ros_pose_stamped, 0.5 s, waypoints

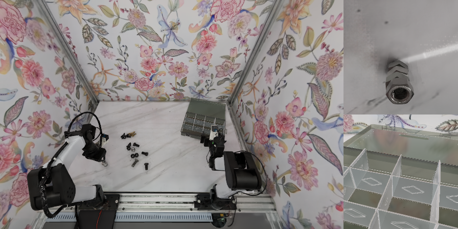R 370 -321 105, 95 -7 -30, -6 -100 4, 95. L 204 341 95, 1 -1 -100, -27 -96 0, 42. Camera -135 -69 899, 64 0 -77, 0 -100 0
right_pose: {position: {x: 0.3702, y: -0.3214, z: 0.1052}, orientation: {x: 0.806, y: -0.011, z: 0.591, w: 0.035}}
right_gripper: {position: 0.0946}
left_pose: {position: {x: 0.2044, y: 0.3411, z: 0.0946}, orientation: {x: 0.991, y: -0.135, z: 0.003, w: 0.002}}
left_gripper: {position: 0.0416}

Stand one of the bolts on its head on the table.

right_pose: {position: {x: 0.3703, y: -0.3214, z: 0.1055}, orientation: {x: 0.805, y: -0.011, z: 0.592, w: 0.035}}
left_pose: {position: {x: 0.2180, y: 0.2853, z: 0.0995}, orientation: {x: 0.996, y: 0.082, z: -0.031, w: 0.009}}
left_gripper: {position: 0.0421}
